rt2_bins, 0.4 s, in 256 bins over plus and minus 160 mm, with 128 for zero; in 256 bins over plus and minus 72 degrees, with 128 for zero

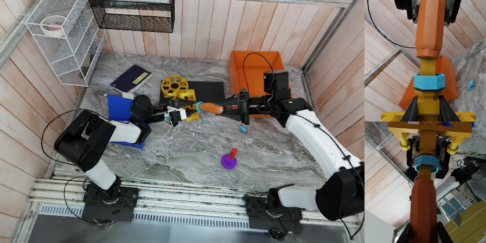R 233 -63 299, -5 98 -20, -62 -19 -76, 29. L 282 17 233, 26 -96 10, -67 -25 -70, 22. Camera -186 33 894, 52 3 -85, 7 -100 1

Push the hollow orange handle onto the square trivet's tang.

0 129 131 128 119 132 124 208 128 128 128 128 127 128 255
